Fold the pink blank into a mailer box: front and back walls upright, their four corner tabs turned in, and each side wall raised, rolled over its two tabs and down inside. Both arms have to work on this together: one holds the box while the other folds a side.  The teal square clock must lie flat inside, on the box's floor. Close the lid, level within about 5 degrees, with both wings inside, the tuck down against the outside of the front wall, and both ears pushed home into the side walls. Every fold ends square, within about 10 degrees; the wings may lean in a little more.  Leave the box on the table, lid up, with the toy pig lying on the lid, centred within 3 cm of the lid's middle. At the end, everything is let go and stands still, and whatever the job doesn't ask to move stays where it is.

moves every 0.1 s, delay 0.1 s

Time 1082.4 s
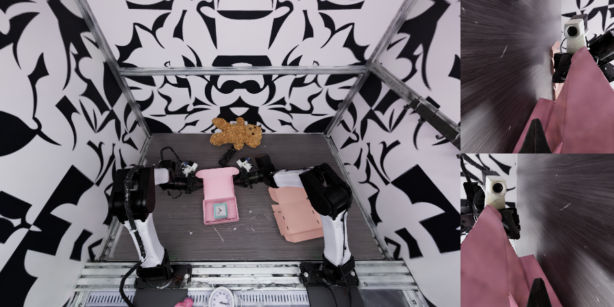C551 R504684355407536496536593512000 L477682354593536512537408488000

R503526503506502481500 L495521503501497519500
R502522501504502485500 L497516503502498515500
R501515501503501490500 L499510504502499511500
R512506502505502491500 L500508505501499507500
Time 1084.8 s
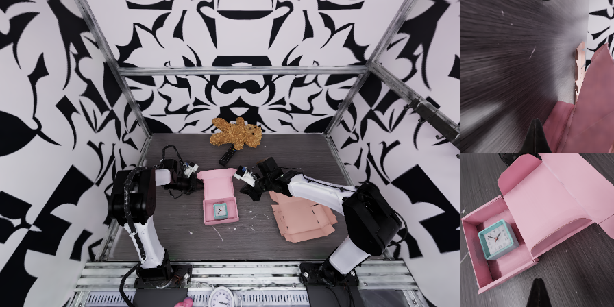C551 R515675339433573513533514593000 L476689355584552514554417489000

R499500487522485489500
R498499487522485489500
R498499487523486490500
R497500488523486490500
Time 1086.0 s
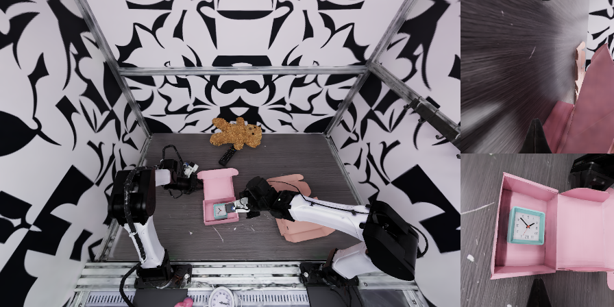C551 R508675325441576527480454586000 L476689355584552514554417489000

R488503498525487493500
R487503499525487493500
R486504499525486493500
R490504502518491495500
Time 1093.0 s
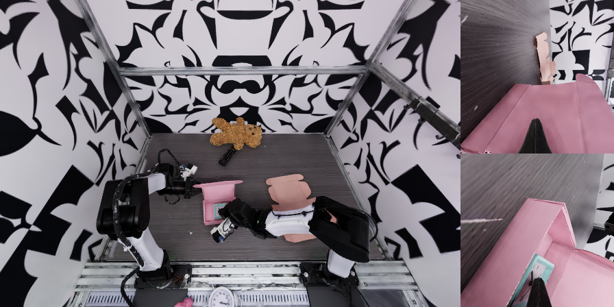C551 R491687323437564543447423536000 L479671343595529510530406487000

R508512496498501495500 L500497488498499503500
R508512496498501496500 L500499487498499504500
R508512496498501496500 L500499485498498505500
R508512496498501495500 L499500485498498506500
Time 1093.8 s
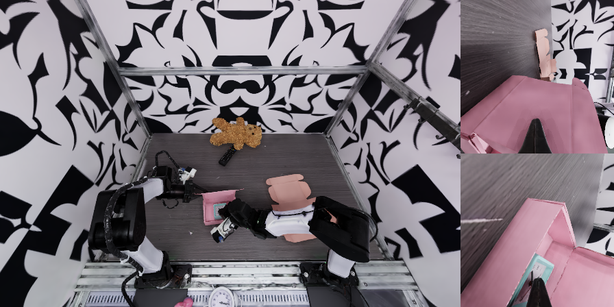C551 R491687323437564543447423536000 L479669338594532512533406488000

R508512496498501495500 L499503496500499503500
R508512496498501495500 L499503496499499503500
R508512496498501496500 L499503496500499503500
R508512496498501496500 L499502497500499503500
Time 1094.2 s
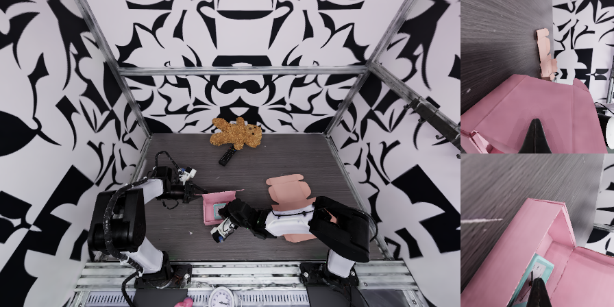C551 R491687323437564543447423536000 L479670337594533512534407490000

R508512496498501495500
R508512496498501495500
R508512496498501496500
R508512496498501496500
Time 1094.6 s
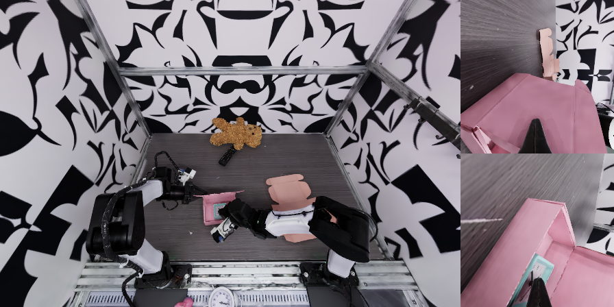C551 R491687323437564543447423536000 L479670337593535512536407490000

R508512496498501496500
R508512496498501495500
R508505496498501495500
R508497496498501496500
R510490494498501496500
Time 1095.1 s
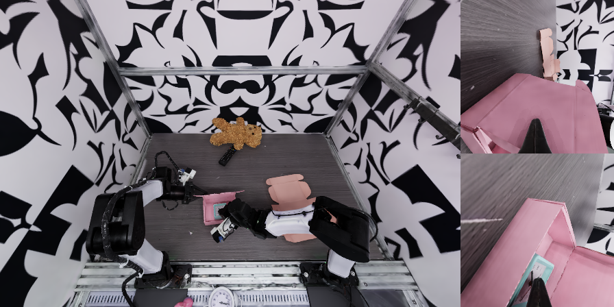C551 R491687323437565543446424536000 L479670337593535512536407489000

R512483492498501496500
R516479483500504499500
R517474477502508502500
R516472469505514508500
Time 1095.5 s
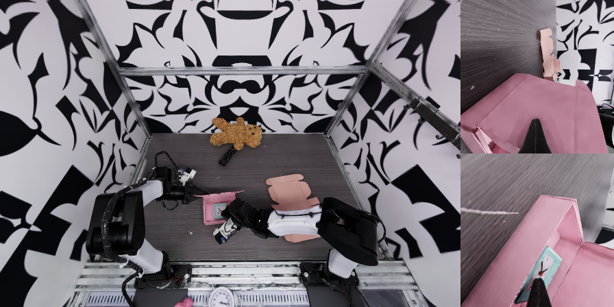C551 R495687320442570541441429539000 L479670337593535512536407489000

R514470465508519512500
R507470480508518514500
R500474490510521516500 L503502493495500505500
R495479496511523518500 L506504486490499509500
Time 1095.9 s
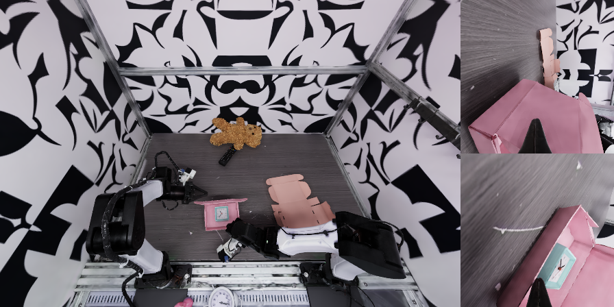C551 R500687307447570549443429541000 L479670337593535512537408490000

R493485495512524520500 L508506479488498516500
R492492492512523520500 L506509476488497520500
R493494499511521519500 L503513476492495524500
R493493507511520519500 L500517478495494527500
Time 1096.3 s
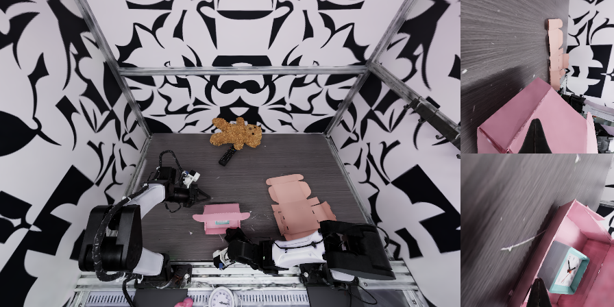C551 R500691302454561565454421541000 L484670330586550509551414493000

R493483511509516519500 L499520479499493527500
R492476510506512518500 L498521484503492526500
R492473508504508516500 L497524487505491525500
R491473506503506515500 L497524492508490524500
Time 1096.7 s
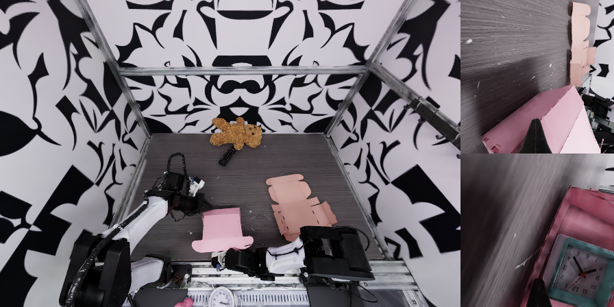C551 R501693303458555572461417540000 L487674321572568513569428490000

R491474506503506515500 L494523496503491519500
R490474505503505515500 L492527496501490518500
R490475505503504514500 L493525499502490516500
R491478503503503512500 L495522497502492514500
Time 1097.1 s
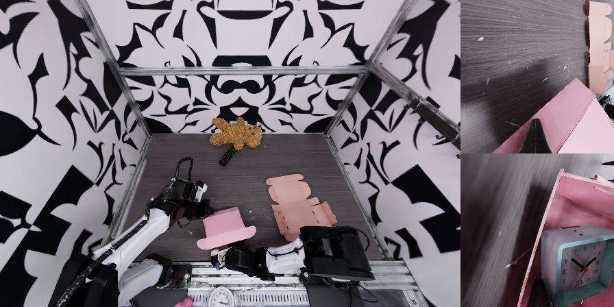C551 R500692304458553574465415540000 L487678319561577520579440489000

R492482502502502509500 L495516501504492512500
R494486500501500506500 L496510507505493510500
R495490499500499504500 L498509507506494509500
R497495498 L498506509506494507500
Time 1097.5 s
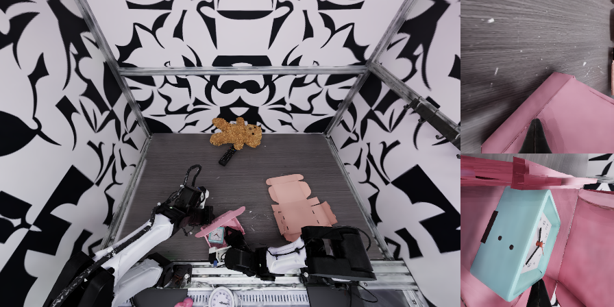C551 R499687305455547576474412539000 L487684315550583522586450490000

R499500498 L497505511505494504500
R500503498 L497505510504495503500
R500503498 L497506510503496502500
R500503498 L499506509503497501500
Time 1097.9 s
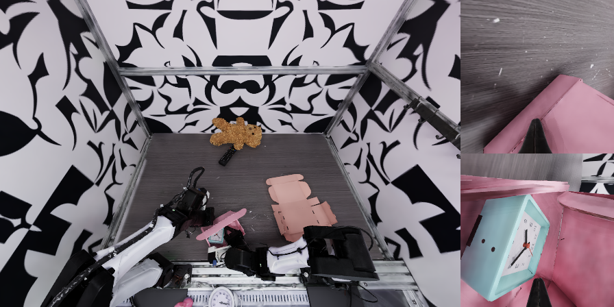C551 R498686305455546576475411539000 L487686316548584525588453491000

R500503498 L499505509502497501500
R500503499 L499504508502497501500
R501503499 L498502508502497501500
R501503499 L498502507502498501500
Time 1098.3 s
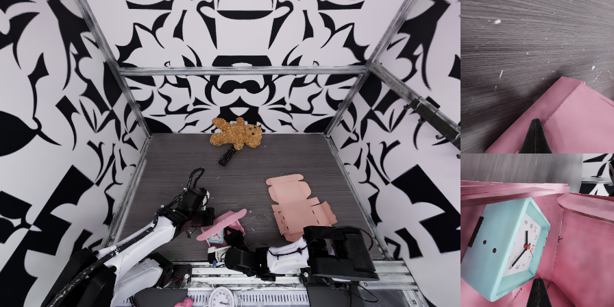C551 R498686305454547576475411539000 L487687316548584526588453491000

R501503500 L498502507502498502500
R502503500 L498502507502498502500
R502502500 L499501507
R502502500 L499500506
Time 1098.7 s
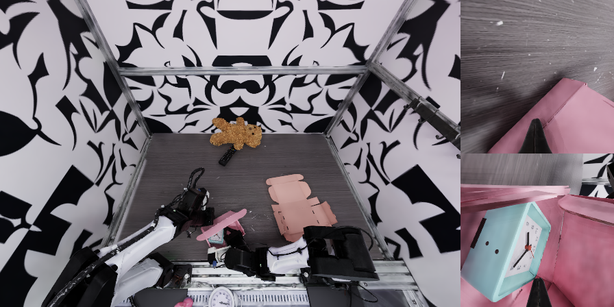C551 R498687305454547575474412539000 L487688317546585527589454492000

R502502500 L500499504
L501498503
L501498502
hold
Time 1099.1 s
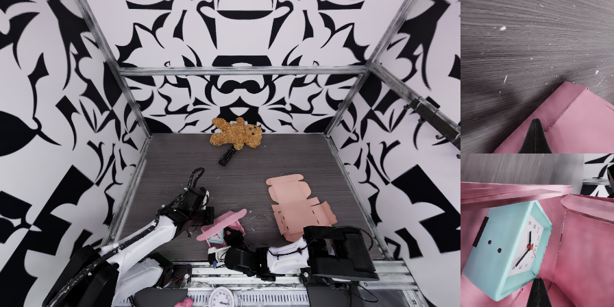C551 R498687305454547575474412539000 L487688318545585528589455492000

hold
hold
hold
hold
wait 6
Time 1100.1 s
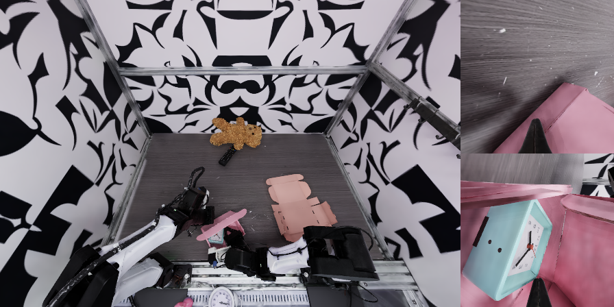C551 R498687305454547575474412539000 L487687318546584529589455492000

hold
R500496500 L499498504497499501507
R500491499 L498496509495497502507
R501486496 L498498508489494504514
R501481494499501500500 L496502502484491507512
R504477488496501499500 L494506497479488509517
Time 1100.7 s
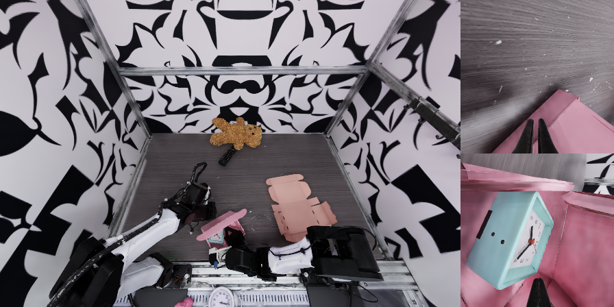C551 R499685303455549575470413539000 L489685323543587525590456497014

R508476485494502499500 L492509493477487511511
R510477482493497499500 L491509490476487512517
R509481482493493499500 L490510487477488512512
R508488485493492498500 L490509485481490510507
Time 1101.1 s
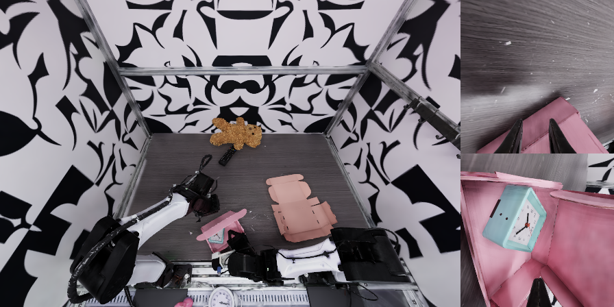C551 R502679299455553572467415542000 L489686325535593515592463513032

R508496486493491497500 L490509484483491509512
R507500486494491496500 L490508485485492509512
R505499487495491497500 L492506487486494508507
R503497488496491498500 L492506488488495507500
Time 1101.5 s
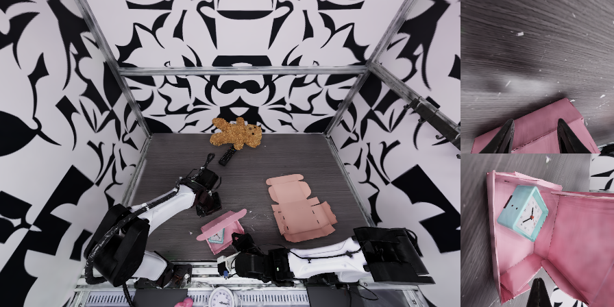C551 R506677296451558565462419544000 L489687324529596505592471525047

R501496489496492499500 L492505487488495507500
R501496490497492499500 L491506487489495507500
R498497492498494500500 L492506487484493509511
R497497494498496500500 L492506487480491510511
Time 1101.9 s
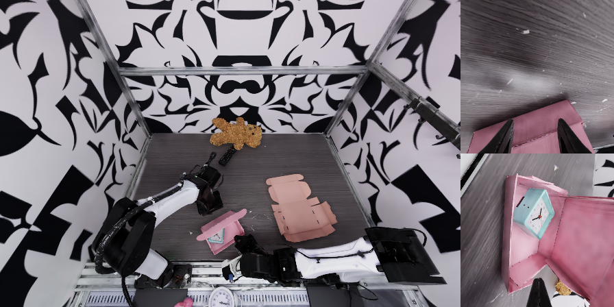C551 R508677293449561560457421544000 L489688324525597499592476531049

R495497496 L492507487476489512517
R495496497 L491507484474487513512
R494495497 L489505481479490511507
R494494498 L488503478484493508500
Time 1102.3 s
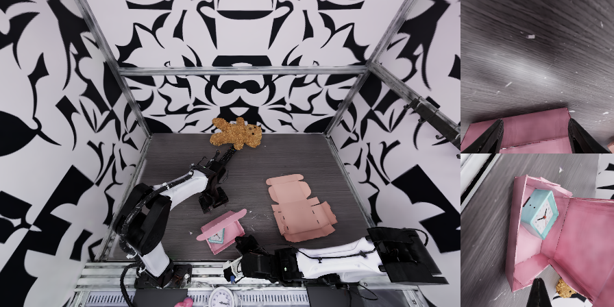C551 R509678293449563558455422544000 L490690327518597487590489541069

R494494498 L487500477488496506500
R494494499 L489500480490497504500
R494493500 L491500483492498503500
R495493500 L492500485493498503500
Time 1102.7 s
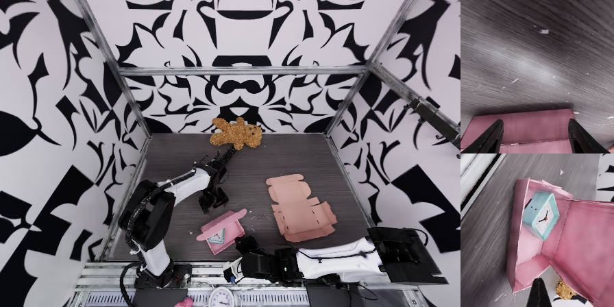C551 R508678292448563558454423544000 L489690325515597482589494545069

R495494500 L492501487494499503500
R497496500 L493501489495499502500
L495501492496500502500
L496501495
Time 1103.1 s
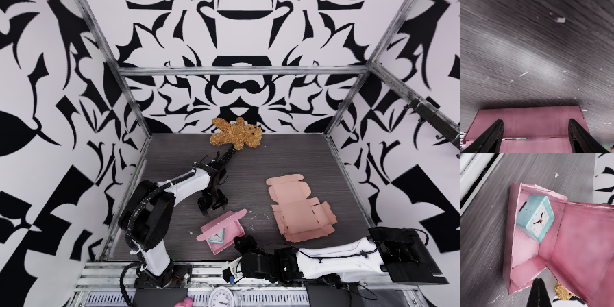C551 R507676292447562557456422544000 L488690322514596477589498546069

L497502497
L498502499
L499502500
L499502500
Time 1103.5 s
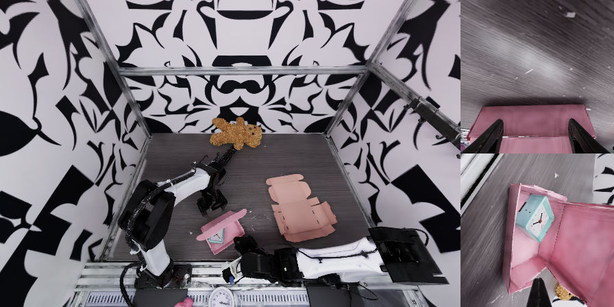C551 R507676292447562557456422544000 L487690321513596476589500546069

hold
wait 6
R486504498496499495500 L502504497501499500500
R472508494491498490500 L504507493
R473510494490498489500 L505506493
